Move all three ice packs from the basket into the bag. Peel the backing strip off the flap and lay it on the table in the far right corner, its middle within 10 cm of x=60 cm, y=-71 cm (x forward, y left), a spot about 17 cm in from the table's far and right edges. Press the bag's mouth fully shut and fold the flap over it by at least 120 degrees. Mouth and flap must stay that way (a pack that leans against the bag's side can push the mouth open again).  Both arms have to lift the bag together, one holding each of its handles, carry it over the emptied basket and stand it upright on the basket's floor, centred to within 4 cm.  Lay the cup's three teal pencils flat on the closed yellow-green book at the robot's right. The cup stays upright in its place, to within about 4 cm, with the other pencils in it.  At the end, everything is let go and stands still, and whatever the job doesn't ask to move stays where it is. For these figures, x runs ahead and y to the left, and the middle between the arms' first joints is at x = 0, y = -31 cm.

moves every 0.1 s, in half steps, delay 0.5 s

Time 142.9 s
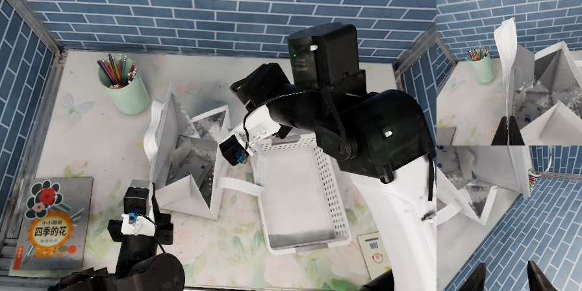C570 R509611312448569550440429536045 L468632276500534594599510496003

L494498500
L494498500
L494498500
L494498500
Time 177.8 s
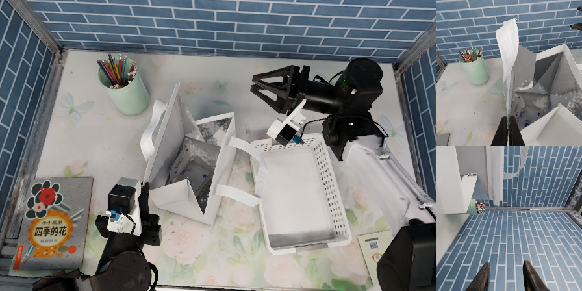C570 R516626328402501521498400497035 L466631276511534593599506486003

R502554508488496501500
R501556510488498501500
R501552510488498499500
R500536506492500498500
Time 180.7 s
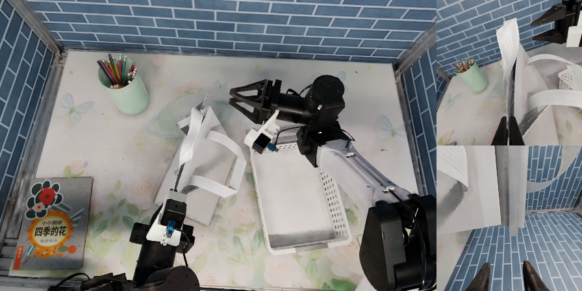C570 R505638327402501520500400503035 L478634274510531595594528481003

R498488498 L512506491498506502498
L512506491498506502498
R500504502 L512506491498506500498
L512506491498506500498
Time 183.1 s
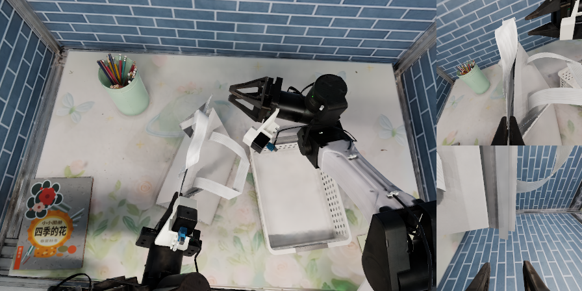C570 R504634327402499522501400500035 L481635273508530595593532482003

R464502510500502500500
R451502515500504500500
R449500521500506500500
R465498518500508500500
R479498511500508500500
R490500505500506500500
R494500498
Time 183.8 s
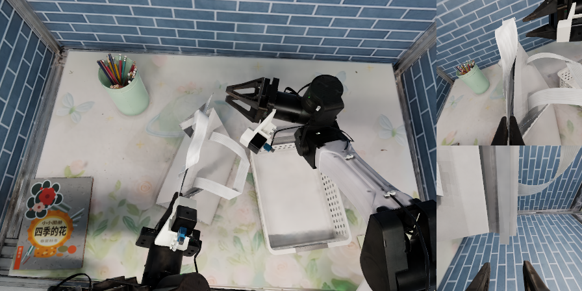C570 R501634327402499521501400500035 L481635272509530595593532482003

hold
hold
R500494500502502500464
R500492500502502500464
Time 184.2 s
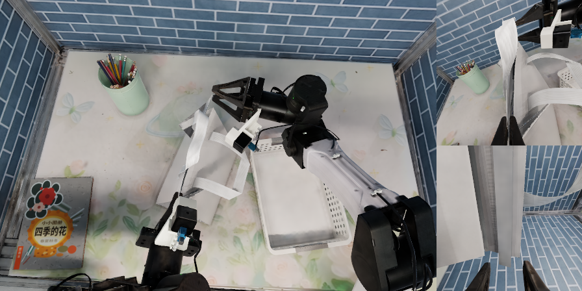C570 R495634327403499523501400500035 L481635272509530595593532482003

R500492498502502500486
R500492498502502500488
R500492498502502500488
R500492500502502500489
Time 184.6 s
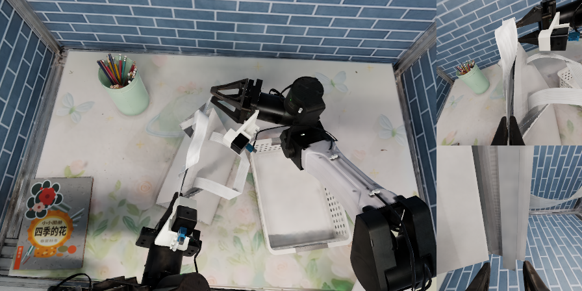C570 R495635327403500523500400501025 L481635272509530595593532481003

R500492500
R500492500
R516492499
R530492500
R542494500
R544494496
R552494497 L496502500
R558496497 L494504500
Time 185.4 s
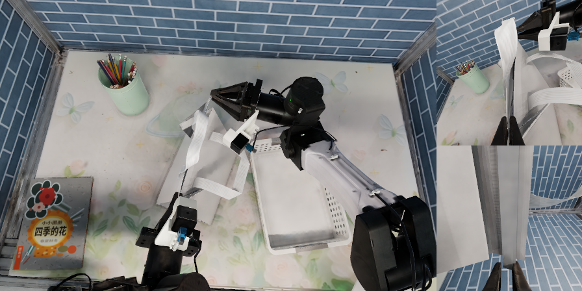C570 R495636327403500524500400501012 L481635272509530595593532481003

R556496501504494500490 L490504501500496502534
R552498505504494500490 L486504501500492504534
R540496506504496500490 L474492491499488488530
R518496495504492502490 L467464486500484468509
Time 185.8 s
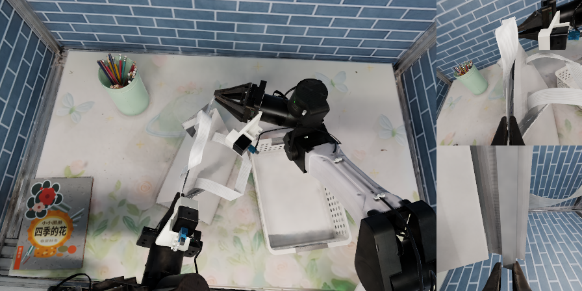C570 R497635326404500526500400502012 L482635272511530595593532479003

R534496500500494500490 L467448480500486456513
R558498507498494500490 L465440480501486452509
R573498512494496500490 L469442484502484456500
R589500517484506499490 L460446494504484458506
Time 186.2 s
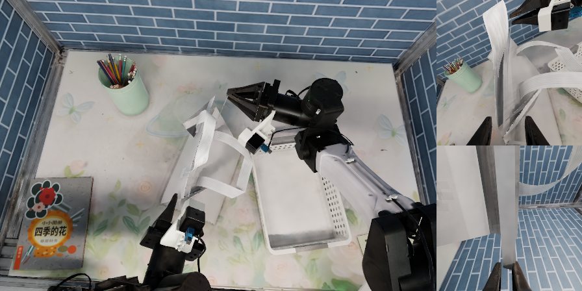C570 R505635328404501528500400502012 L483640271515537592590534472038

R589500515472510499490 L446448503504484460506
R562496505474508499490 L448446509506484466500
R564498505472510499490 L439456523509484476500
R571506508468516500490 L436466537511484487500
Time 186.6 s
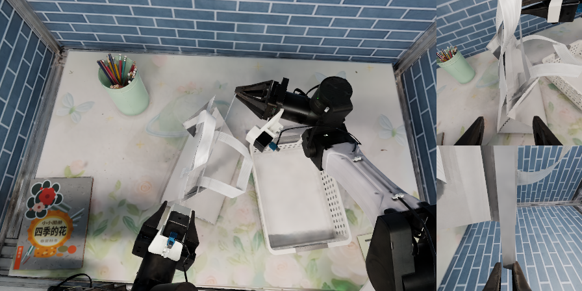C570 R510635329404500529500400502012 L481639266520542589594519470052

R567512510470516502490 L438470537514484491500
R579514516470520500490 L461460528516488491500
R583518518470524500490 L483454519518490491500
R575516514472522499490 L489456519518490493500
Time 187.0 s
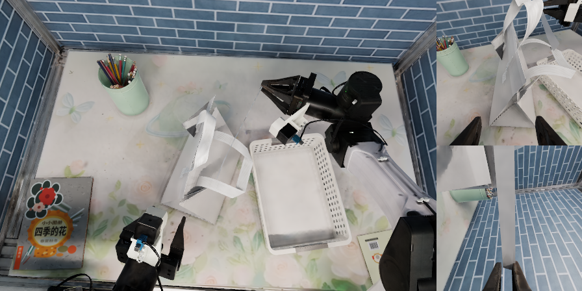C570 R523635333407504537500401511012 L476637264526543587595503470058

R579514514476524497490 L487456519518488491500
R583512514478526495490 L485456519518486491500
R577510514480524495490 L485456519520486491500
R583510516480524495490 L483458519518486491500
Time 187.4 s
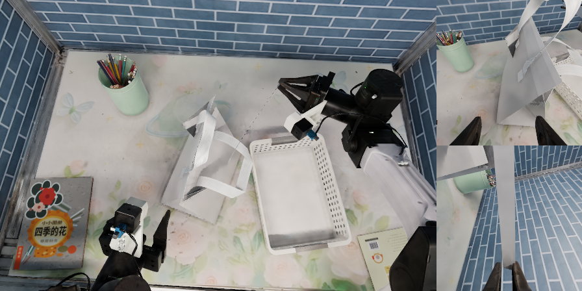C570 R534636335412511546501403524012 L469638266524545586596501472058

R585510518482526495490 L483464517516486493500
R579508516484524495490 L483474513512488497500
R583512516484526493490 L488484507508490500500
R583512516483526491490 L492492504504494500500
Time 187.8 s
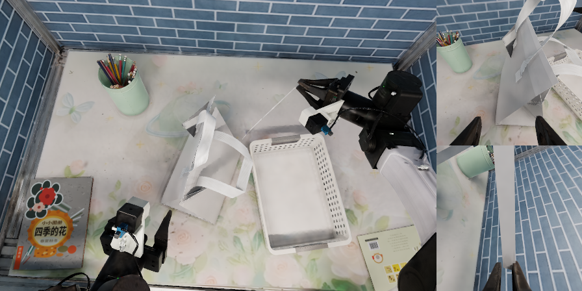C570 R546640337420520557503407536012 L470638266526545586596501471058

R579512514483524491490 L496496500
R583518514481524491490
R585528514479524491490
R579532512479522491490
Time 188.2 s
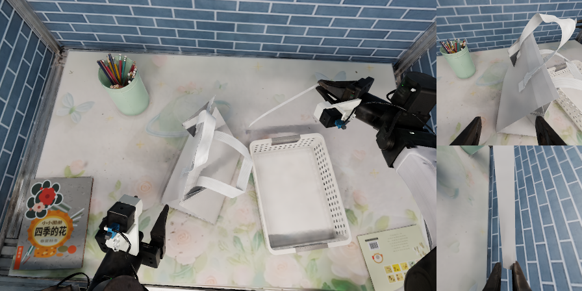C570 R559644340431529566505411545012 L468633268523539589597499475058

R583546514477524491490
R585560514474524491490
R579566516474524493490
R583572514472524493490
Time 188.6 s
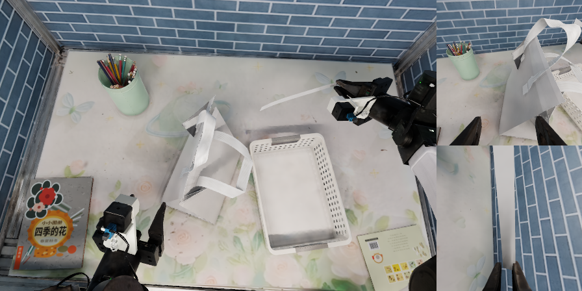C570 R571645342443539572507414551012 L467633269521537591597500478058

R583572512472524492490
R579564512474522493490
R581568510472522492490
R581574508470524492490
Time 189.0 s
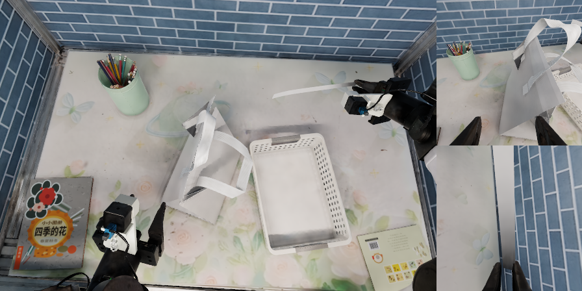C570 R583648343457549576508418557012 L467633269521537591597500478058

R573574508472522493490
R572582504470522494490
R574586502470522492490
R570580502472522493490
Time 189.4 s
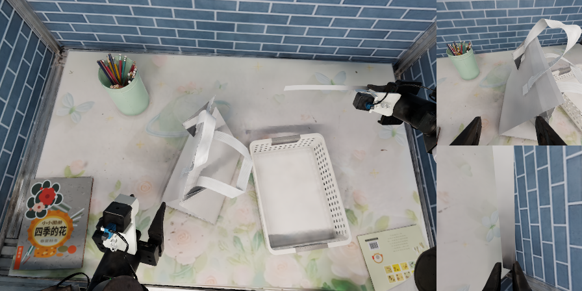C570 R594655344471560575511425565012 L467633269521537591598499478058

R570586500470522492490
R570590500470522492490
R564588501472520493490
R560598497470522494490
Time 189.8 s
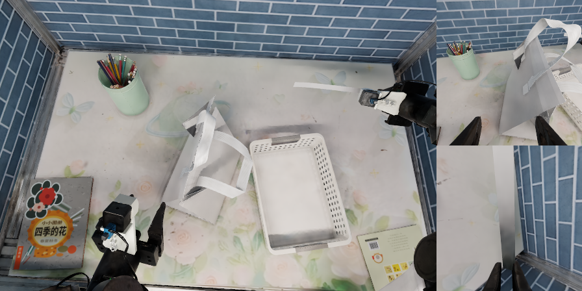C570 R605662345484570569514432572012 L467633269521537591598500478058

R556602495468522492490
R550598497470520494490
R538594496476518497490
R526586493480514501490
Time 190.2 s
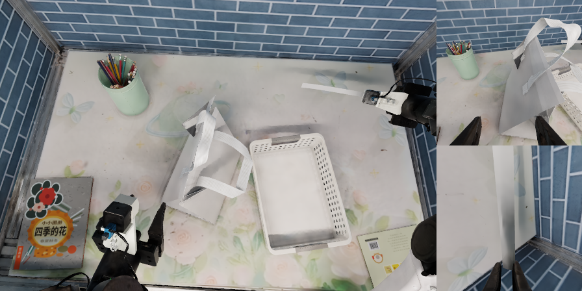C570 R615671346498579561517440578012 L467633269521537590597500478058

R518576493486510503490
R514566499490508505490
R510560501492506506490
R506558504494504506490
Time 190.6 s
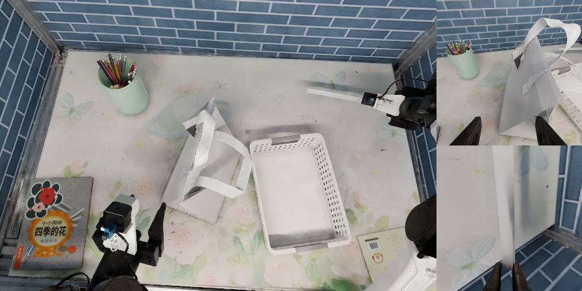C570 R623681346510586550520449584012 L467633269521537590597499477058

R504556506496502508490
R504554508498502508490
R502556506498502508490
R500560504498502508490
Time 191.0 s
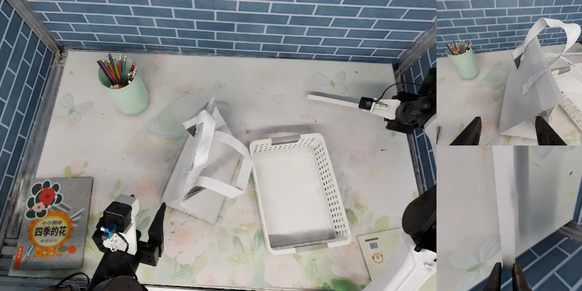C570 R625688344514589544522454586012 L467633269521537590597499477058

R500560502497502510490
R500556500497502510490
R500552500497502510490
R500548500497502510490
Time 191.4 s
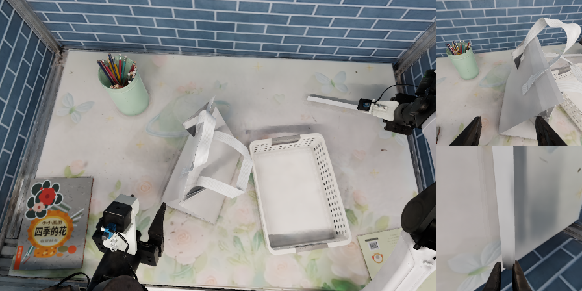C570 R626690344515589543523454586012 L467633269521537590597499477058

R500548498497502510490
R498550498495502510490
R494544498497500510490
R494528500498500508490
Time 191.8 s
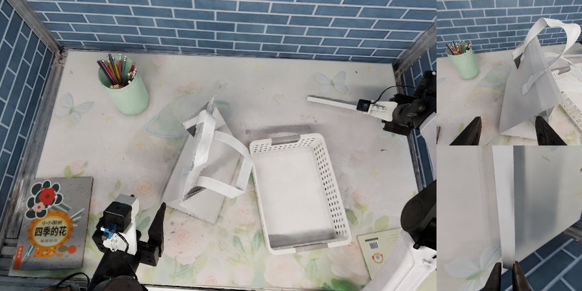C570 R626691345516589544522454586012 L467633269521537590597499477058

R498508500
hold
hold
hold
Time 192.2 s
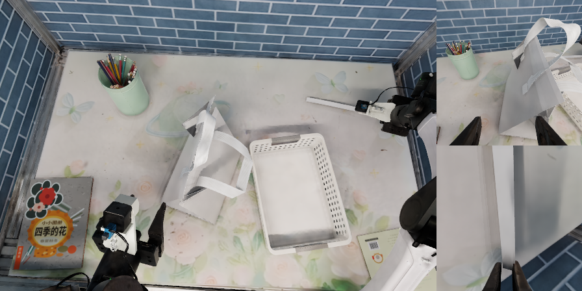C570 R626695345515589542524455586012 L467633269521537590597499477058

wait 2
R500498498498500500515 L515498521
R500496500498500500515 L528498541
R500496500498500500513 L546496542
R500492500 L562498531
R502488502 L569496508502506498500
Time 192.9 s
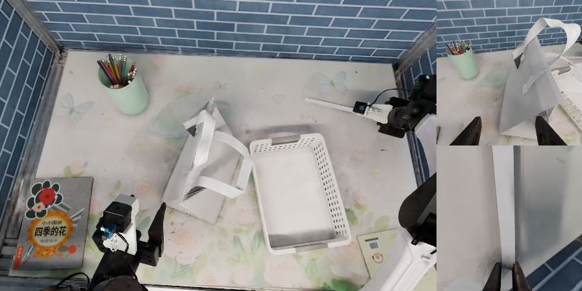C570 R625697345512590542525456586012 L467633269521537590597499477058

R502484504 L566490494504504496500
R499460488504502500500 L546490492506502494500
R495436472 L522496497504498494500
R495440472 L500498504504494494500
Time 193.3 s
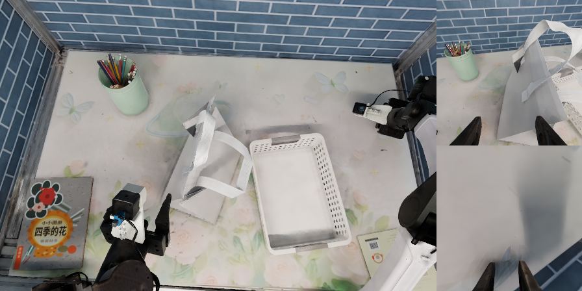C570 R625698344512590541525457587026 L471634273519539590598501479058

R476422469511514509500 L498516504504494496500
R460414470517526517500 L500534502504496496500
R442416459521536527500 L502554500
R438410465526542529500 L502564500
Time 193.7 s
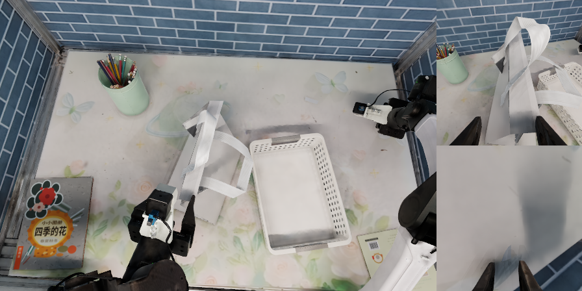C570 R625698344512591541526458587026 L481634273523539589597502474058

R436408471530544530500 L504556500
R433412476532544532500 L506550500
R428418472532544534505 L502532500504496498500
R428420470532544534505 L500520502504496498500
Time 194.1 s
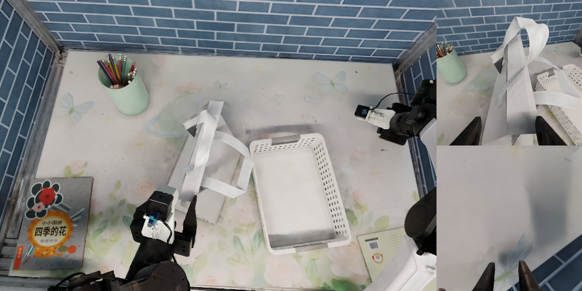C570 R622693336510592539534460585026 L481636273523538589597500475058

R428420470534542534500 L496510502504494498487
R428420472536542536500 L494510502502494498487
R426422472536540538500 L494514500502496500483
R426424472536540538500 L494514500502496502489
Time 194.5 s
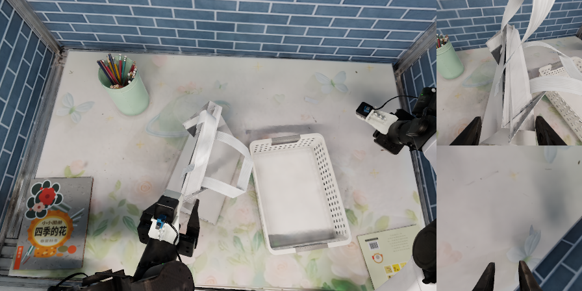C570 R613685329506590544557461572027 L482644273523539589597501475058

R447436487530528528500 L494512500500496502494
R447438485530528530500 L498508500500498500490
R445440481532530532500 L498504500500500500490
R453452480527522527500 L498504500500500500493
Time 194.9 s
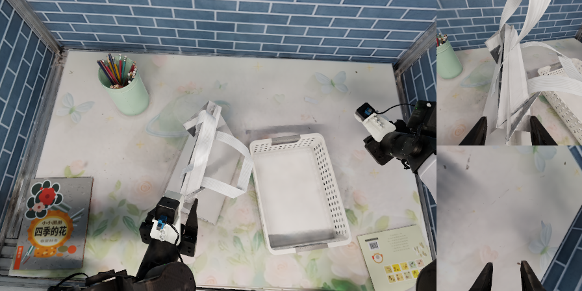C570 R602678321502586552576465555030 L483644273523538590597499475043

R445442479530522528500
R443436481536524532500
R428440468536526540505
R422434464538526544505
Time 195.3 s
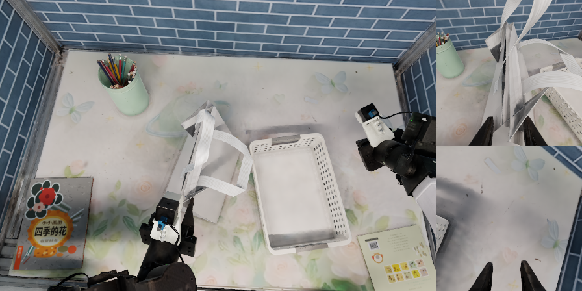C570 R594673316499580560588473539030 L482646273522537590597500477030

R426432470541526548500
R428434472541526550500
R430438472539524552500
R432440472537522552500
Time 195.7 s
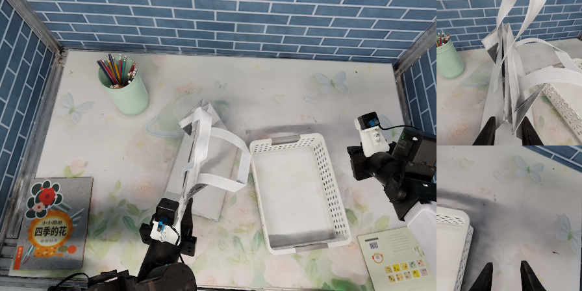C570 R585669310495575566595483526032 L482646273521537591597500477028

R436440471537520554500
R440440471535520554500
R444442473535518556506
R447442475533518558506
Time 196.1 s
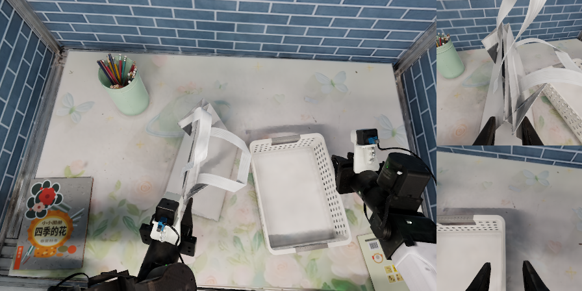C570 R573664302489564576599501514035 L482646273521536591597500477028

R449442475531516558500
R450442473529514561500
R453440474529514561500
R455442474527512563500
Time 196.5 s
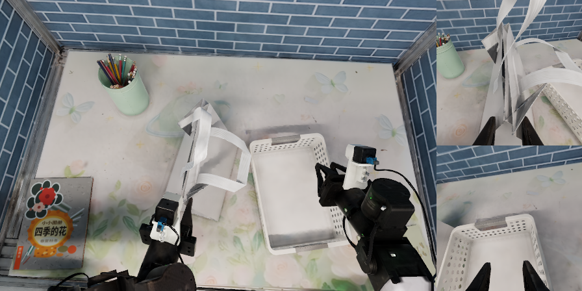C570 R561661295479552583597524509036 L482646273522536591597500477028

R457442474523510563500
R461442474521510565500
R463442476518510567505
R463444476516510567505
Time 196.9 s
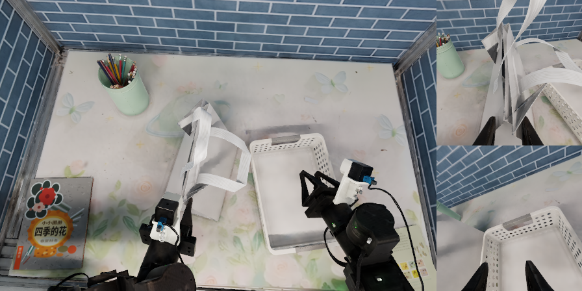C570 R551658290471539587588548508041 L482646273522536591597500477028

R465446478512510567500
R467444480510510568500
R469446484508510568500
R469450488504510568500
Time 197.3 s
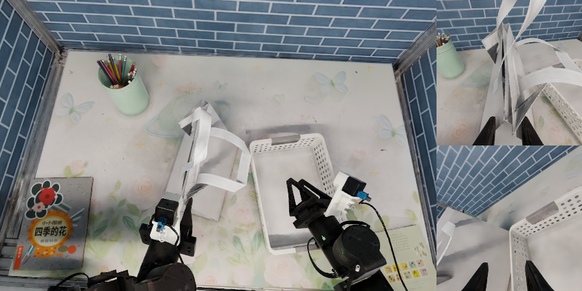C570 R541655284463527589572569509042 L482646273522536591597500477028

R486458493505512552500
R488458497503512550500
R490458499503514548500
R484464499500512546500
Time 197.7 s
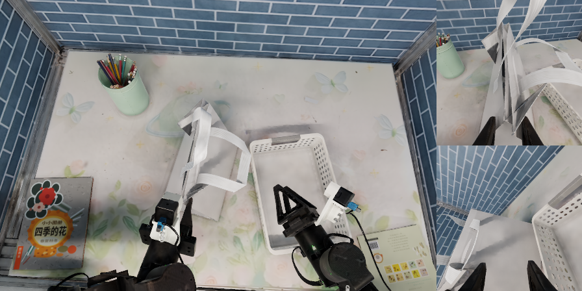C570 R532652280456517588551586508045 L482646273522536591597500477028

R494462500504510538500
R500454506506512536500
R500452506508512534500
R494454506508512534500
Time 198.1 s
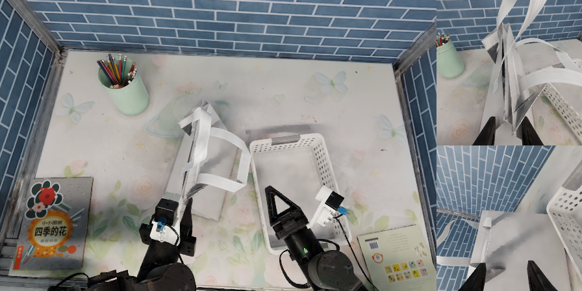C570 R527651279455512589532595504045 L482646273522536591597500477028

R490452507508510534500
R492448508508512534500
R494446508508510534500
R500448506509510528500
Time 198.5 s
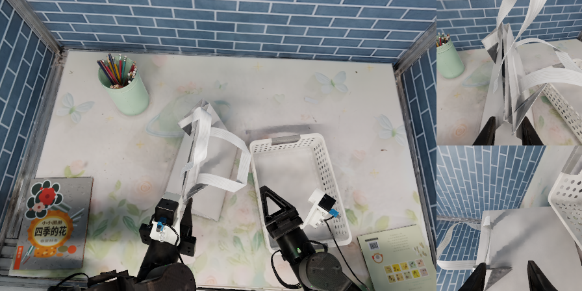C570 R524652279456511589520598498045 L482646273522536591597500477028

R504454504511508521500
R506456500511506517500
R506458500511506515500
R506460500511506515500
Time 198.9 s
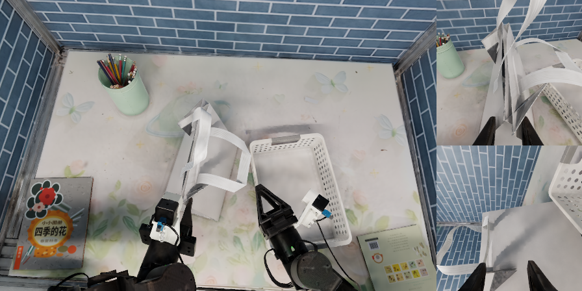C570 R521652280458510590512599495045 L482646273522536591597500477028

R506460500511504513500
R506464500509504512500
R504474500506502508500
R504480498504502506500
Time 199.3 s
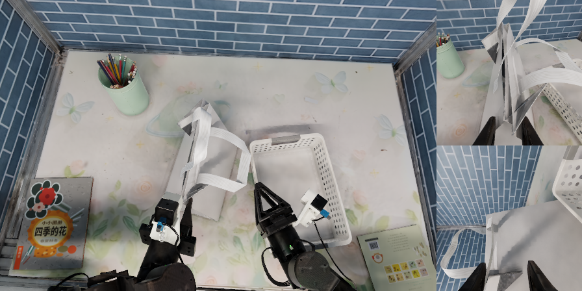C570 R521651280459508591507600494045 L482646273522536591597500477028

R500492498
hold
hold
hold
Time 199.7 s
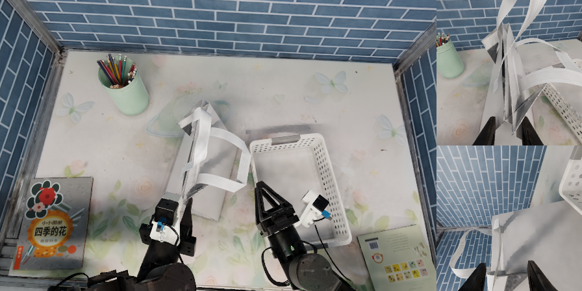C570 R521648280460504592503600497045 L482646273522536591597500477028

hold
hold
hold
hold
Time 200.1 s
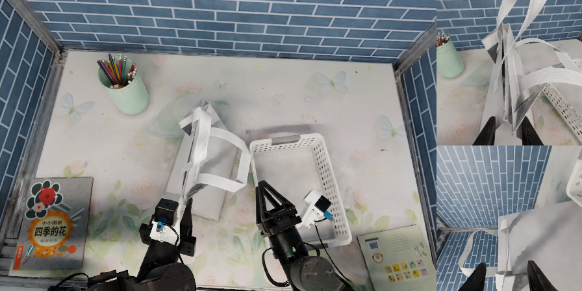C570 R521646280461501592501600499045 L482646273522536591597500477028

hold
L500500500500500500527
L500500500500500502527
L500494502502498502515
L504480506506498498500
L504476508508498496500
L504474508508498494500
L504476506508498494500
L504478506506498496500
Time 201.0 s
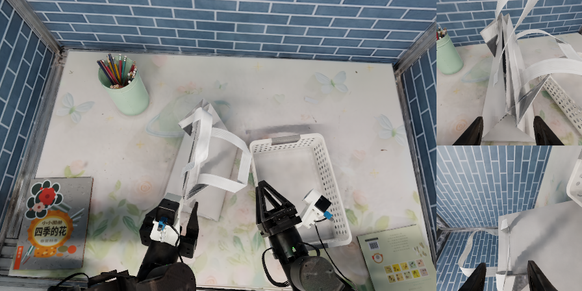C570 R521645280461501592501600499045 L482649272522540589597501476054

L497460482506498496500
L492444460
L486446455497504488500
L476460463489504481500
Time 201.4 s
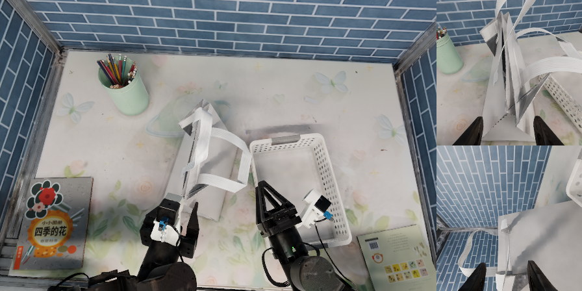C570 R521646280461501592501600499045 L482649272522540589597501476054

L469482480481506475500
L477492485476512467500
L483492491474516461500
L486494493474518457500
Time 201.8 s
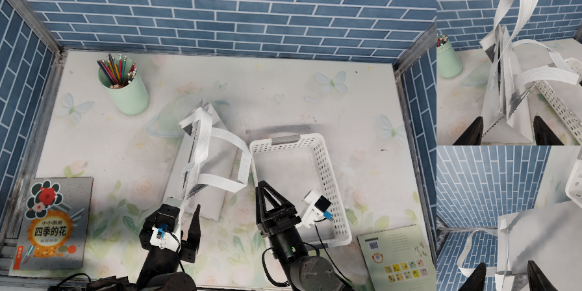C570 R521646280461502592501600499045 L484642269525536590597498474054

L490500493474520455500
L496504494473520453500
L502496498477520451500
L506490500479520447500
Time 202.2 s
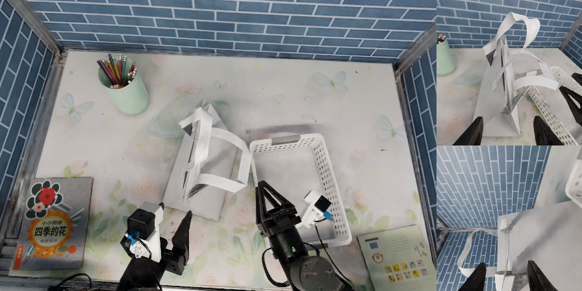C570 R521646280461502592501600499045 L480634266533536587594481472054

L510486503481522445500
L512482505481522443500
L519478509483524443500
L525474511485526441500
